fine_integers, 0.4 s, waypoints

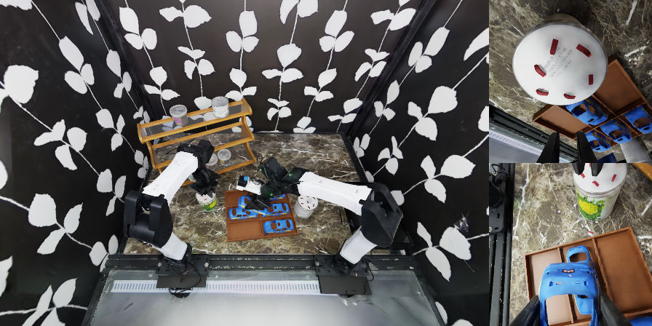R 206 55 148, -5 67 -74, 98 -11 -16, 50. L 244 204 147, -6 -20 -98, 80 -60 7, 15. Camera -158 75 873, 61 0 -79, 1 -100 1
20583,5483,14812,-19037,-16092,-5622,5008,24399,20428,14697,26708,13268,-2140,1548

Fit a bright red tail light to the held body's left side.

20567,5488,14808,-19030,-16089,-5602,872,25684,24822,13011,23793,21276,2698,1600
